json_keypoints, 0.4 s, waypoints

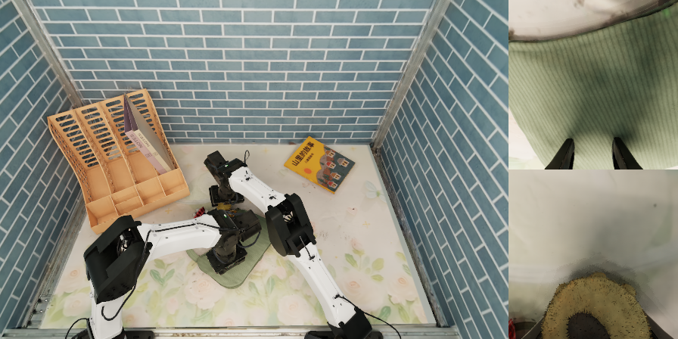R 447 43 18, 22 15 -96, 25 -96 -10, 63. L 206 16 34, 0 0 -100, 53 -85 0, 37. Camera -127 -59 891, 64 0 -77, 0 -100 0
{"right": {"points": [420.7, 24.4, 133.9, 436.6, 82.5, 22.1, 456.9, 2.7, 14.1]}, "left": {"points": [205.4, 16.3, 154.2, 221.0, -7.5, 34.2, 190.7, 40.3, 34.2]}}

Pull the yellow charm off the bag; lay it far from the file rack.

{"right": {"points": [447.8, 33.5, 127.7, 483.7, 100.8, 27.2, 504.5, 26.8, 15.2]}, "left": {"points": [196.3, 18.7, 130.0, 206.0, 3.7, 8.0, 175.9, 50.6, 12.7]}}
